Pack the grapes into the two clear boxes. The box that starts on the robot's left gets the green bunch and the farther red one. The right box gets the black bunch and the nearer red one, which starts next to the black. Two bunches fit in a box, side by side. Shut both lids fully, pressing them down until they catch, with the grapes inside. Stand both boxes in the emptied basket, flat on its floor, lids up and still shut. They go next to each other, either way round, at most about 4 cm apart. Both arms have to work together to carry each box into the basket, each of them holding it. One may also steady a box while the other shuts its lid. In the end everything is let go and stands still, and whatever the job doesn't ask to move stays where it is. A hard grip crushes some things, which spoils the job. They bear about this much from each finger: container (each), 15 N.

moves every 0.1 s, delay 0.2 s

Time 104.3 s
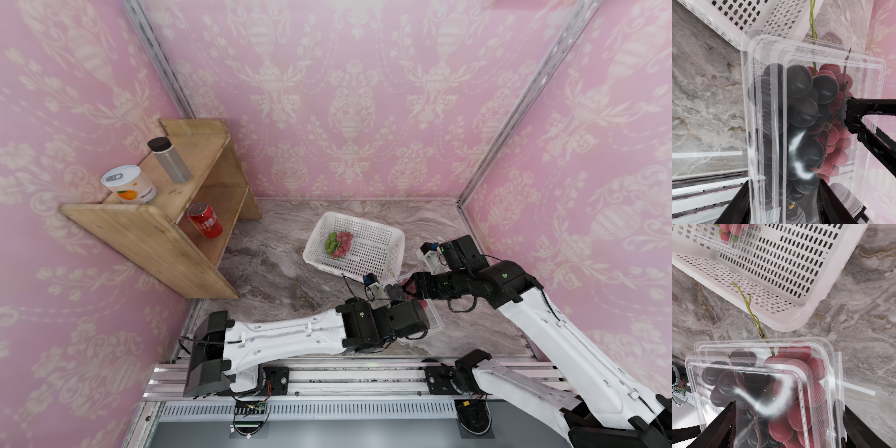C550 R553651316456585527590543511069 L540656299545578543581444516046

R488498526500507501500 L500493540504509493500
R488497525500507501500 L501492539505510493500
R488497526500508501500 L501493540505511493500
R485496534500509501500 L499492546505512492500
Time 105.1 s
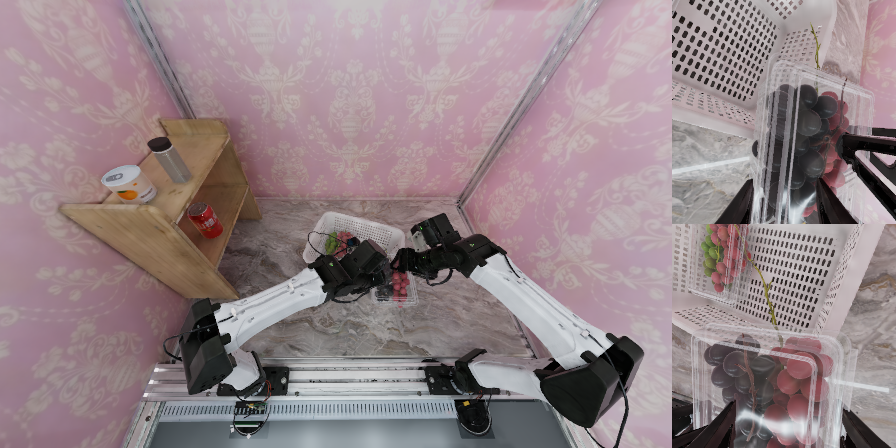C550 R547651332461587529591542495069 L529655324550577539582443507045

R488493540506509501500 L511493527501516492500
R488493541507509501500 L511492523501517492500
R489493543508510500500 L512492521501520493500
R487493550508511499500 L509493527500521492500
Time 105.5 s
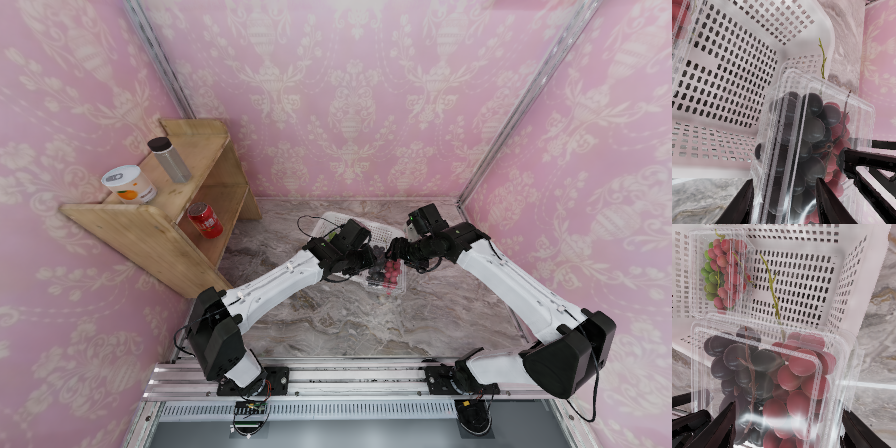C550 R544651341464588531590541486069 L525655337553577536582442502045

R489495542508509499500 L512495517499519493500
R489496542507509499500 L511495515498519493500
R490495543507509498500 L510495516498520493500
R488495550507511498500 L508494523497521492500
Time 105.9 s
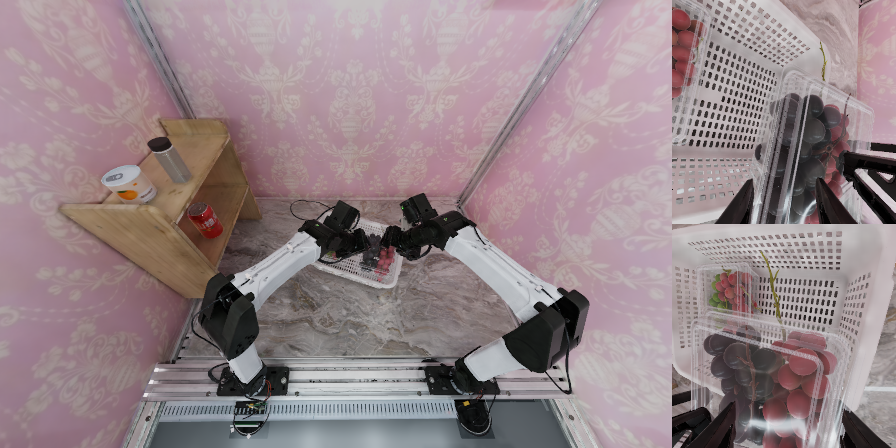C550 R541651352467588534588541477069 L521654350556576532581442493045

R490498541507509498500 L510497512497520492500
R493510535506508497500 L512510505495520492500
R495521532505508496500 L513521502495520492500
R496524535506508496500 L514524504495518492500
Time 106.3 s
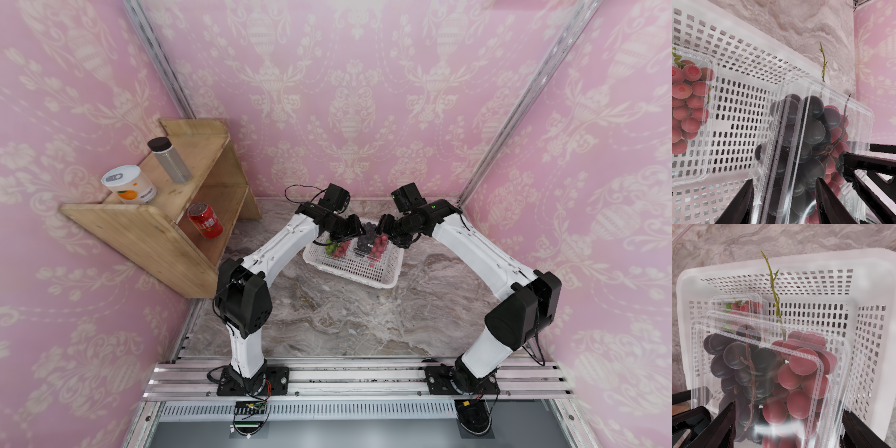C550 R538650361470588538586542471069 L518653362559575529580442487045

R498532531507506496500 L516532499495515492500
R501535524508504496500 L518535490496512491500
R504537519509503496500 L521536485497511491500
R505541518509503496500 L522540484497510490500
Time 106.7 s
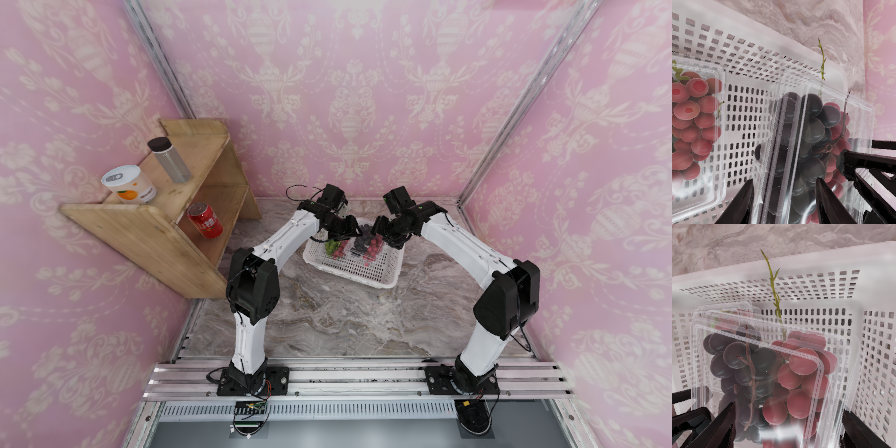C550 R536660366473589537585540465069 L516664367562576522579441481045

R505540520510503496500 L522540486497509490500
R506540520510503496500 L522539487498509490500
R506540521510503496500 L522539487498508491500
R508530519509503493500 L518529487498508494500
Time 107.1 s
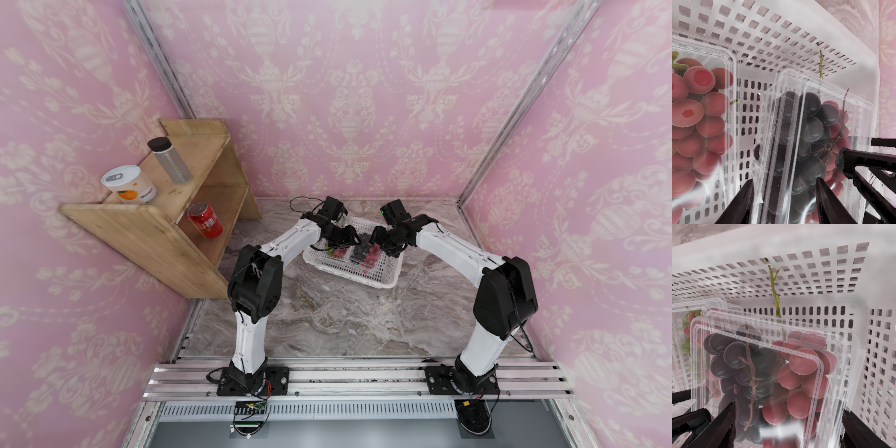C550 R536672365474590536585539465069 L517676366563575520578440480045

R510518518509503490500 L515518488498508497500
R508511517507503488511 L515514486498508498500
R506511515505502486511 L517516484497508500500
R509499514504502487507 L519518484497507501506
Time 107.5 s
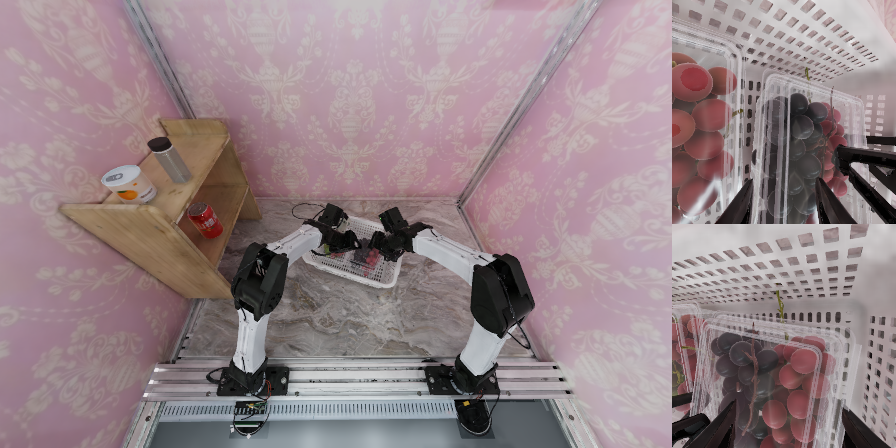C550 R537678366476589538586538465071 L518681367564574521577440479045

R513486512505502490500 L520519483497506502506
R515474509505501492500 L519518482496506501514
R517464509507501494500 L516516482495506500511
R519453514508501495500 L506506482494505500506
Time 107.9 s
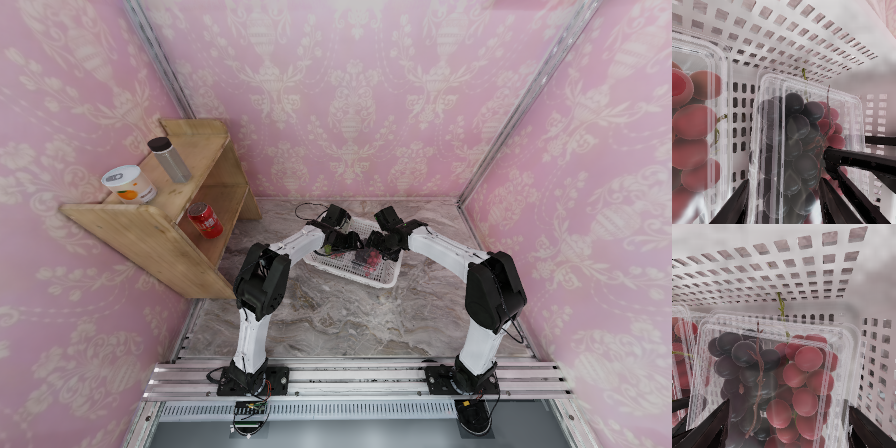C550 R537678365483592535588530463079 L521682366563575522577442475055

R522445517510501496500 L497498482493504500500
R522453517510502497500 L497484482493504500500
R524470512508503495500 L498471481493504500500
R525487509506504493500 L492461483494504501500
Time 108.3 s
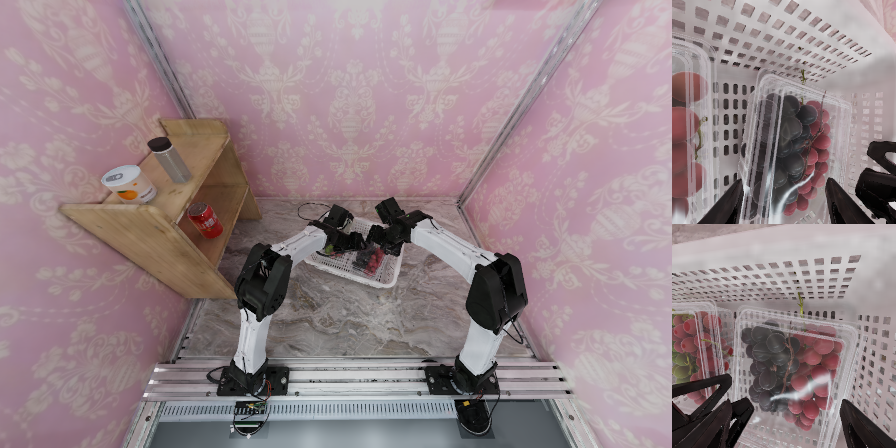C550 R536666367480591536588533467079 L521681366563575521578442474060

R523494510505504492500 L483458484495504502500
R522493512506504493500 L477464484494504504500
R521492514507503493500 L466480486493503506500
R519492514507504494500 L458495486493504508500
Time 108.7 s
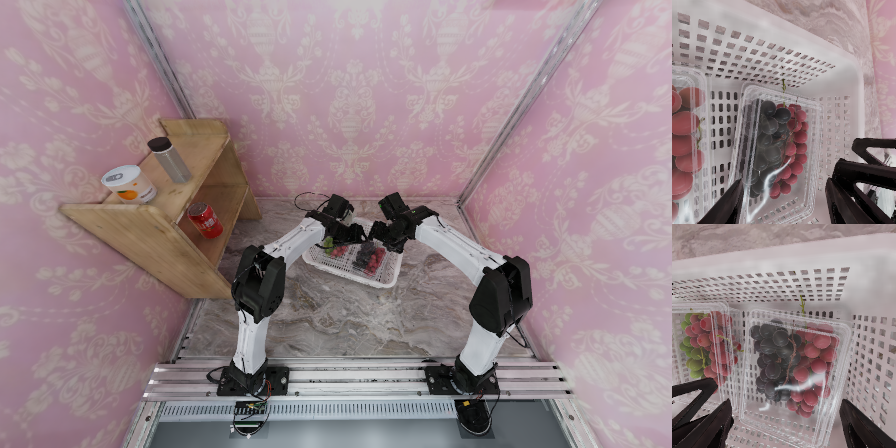C550 R537664366480592535588532466079 L520669368563574523578443472060

R515492512507503494500 L452506486493503509500
R511487501506502496500 L450507489494503510495
R508483492505502498500 L451504490496504510495
R507480483504501499500 L453502490496504510495
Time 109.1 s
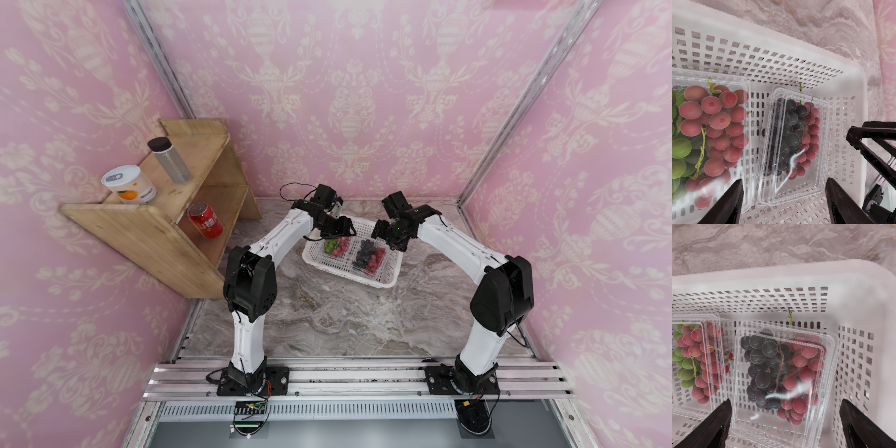C550 R541664367484591538589529466079 L508665370558578524581448472060

R505491484 L469500487496504507495
R506497474498501498500 L469499487496504506495
R507500465496501497500 L467500487496504506495
R508498455495501497500 L460499490497504507495
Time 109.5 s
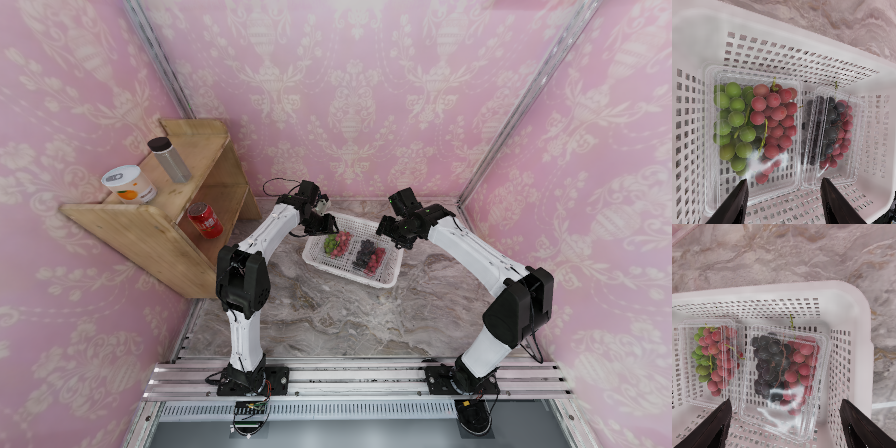C550 R544654365484588546589533467079 L492665374550583526586457472052

R505496464496501498500 L468499489496503505495
R506496466496502499500 L469499489496503506495
R507500467495502498500 L473500487496504506495
R507504464494502498500 L473501487495504505495
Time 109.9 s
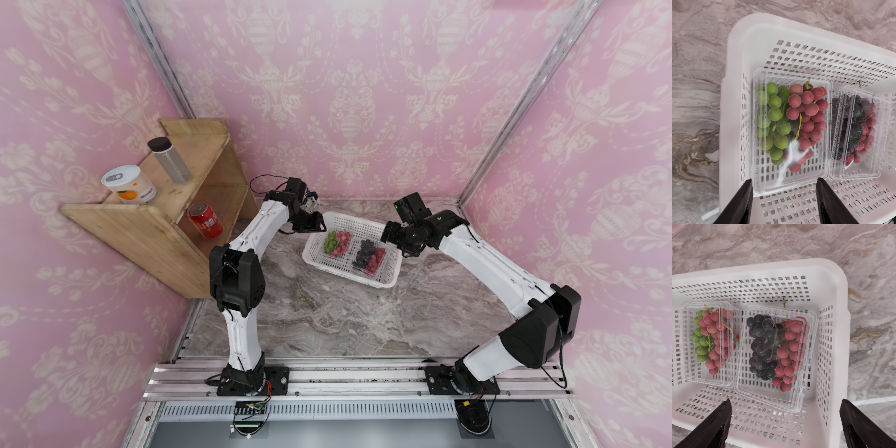C550 R545650356484588546589533469079 L482665376545585528588463471046

R506502466495502498500 L474503488495503505495
R505504473495502498500 L479505487494503503495
R505506478495502498500 L485506486493503503495
R504509481494502497500 L490507485493503502495
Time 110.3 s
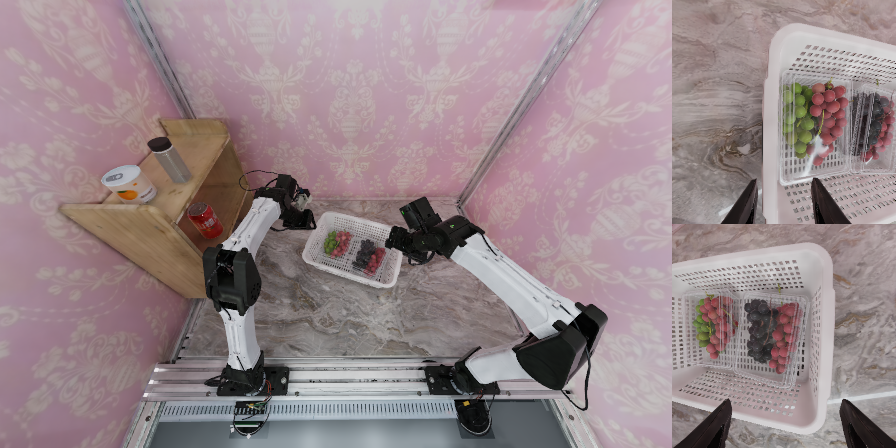C550 R547645346484587546589533469079 L472663378539587530590470470038

R504510482494502497500 L491508485493503501495
R503510483495502498500 L492510485492502501495
R503509484496502498500 L492510485491502501495
R503508485496502498500 L493510485491502500495
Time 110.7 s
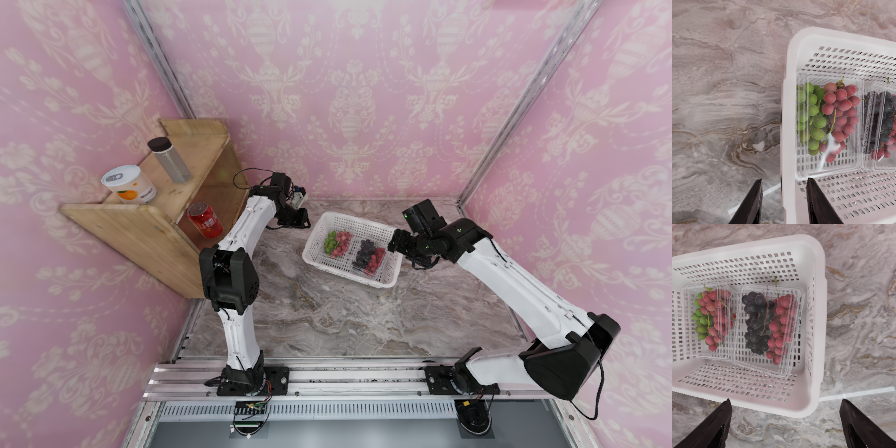C550 R548644343484588545589532468079 L468662379537587531591473468031

R502508486496502498500 L494510486492502500495
R502509488496502498500 L495514485491502500495
R502511490496502498500 L498514484490502500495
R502512492495502498500 L501514484490502499495
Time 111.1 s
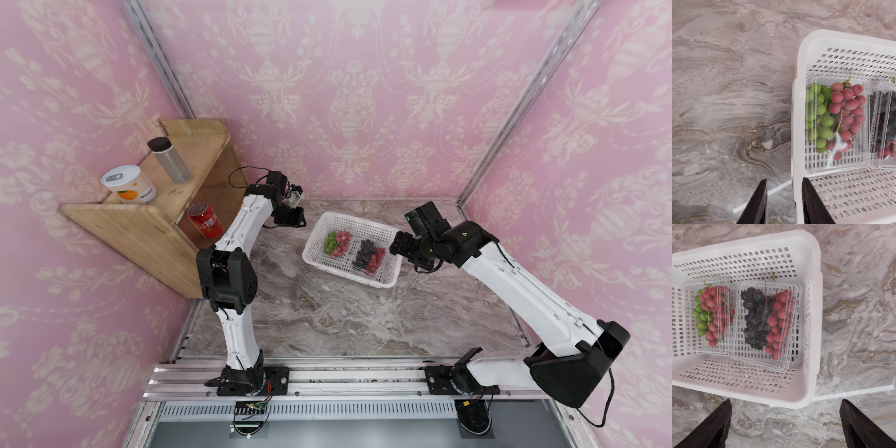C550 R548643340484588545589533468079 L465661380536588533591475468025

R501513493495502497500 L502514484490502499495
R501512494496502498500 L503515484490502498495
R501512495496502498500 L502515484490501498495
R501511496496501498500 L503514486491501498495
